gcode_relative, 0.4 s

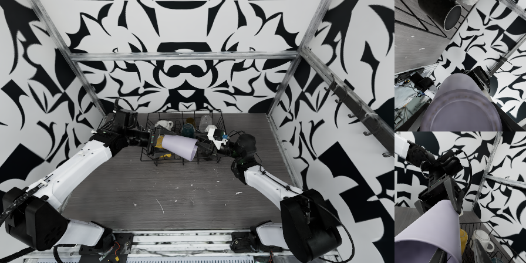R 313 -59 301, 29 95 11, 91 -31 27, 33. L 310 41 277, 8 -93 -35, 61 -23 76, 69. Camera -52 -56 802, 62 -1 -78, -1 -100 1

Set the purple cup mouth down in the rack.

T1 G91 G1 X-14.3 Y-43.0 Z-6.0 A0.2 B0.1 C0.0 S33.5
T2 G91 G1 X21.9 Y-5.0 Z-15.3 A17.3 B-15.1 C-13.0 S45.8
